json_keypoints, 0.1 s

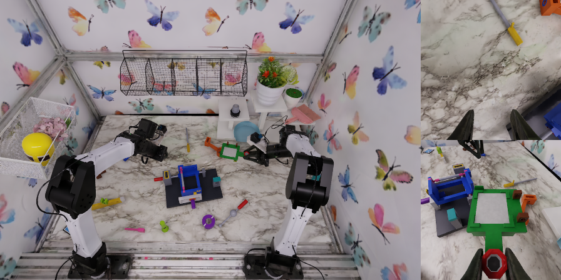R 396 -238 150, 20 85 -50, 98 -22 1, 24. L 431 140 104, 42 -23 -88, -39 -92 5, 45. Camera -125 -75 881, 63 -1 -77, 0 -100 1
{"right": {"points": [372.5, -339.4, 209.6, 374.6, -233.0, 149.9, 417.5, -242.7, 150.4]}, "left": {"points": [380.2, 167.9, 209.6, 417.9, 110.5, 106.0, 443.2, 169.8, 102.5]}}

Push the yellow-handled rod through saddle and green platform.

{"right": {"points": [372.4, -339.4, 209.6, 386.2, -235.6, 150.1, 405.7, -240.0, 150.3]}, "left": {"points": [409.4, 96.4, 188.4, 477.7, 65.3, 89.5, 478.7, 129.2, 90.7]}}
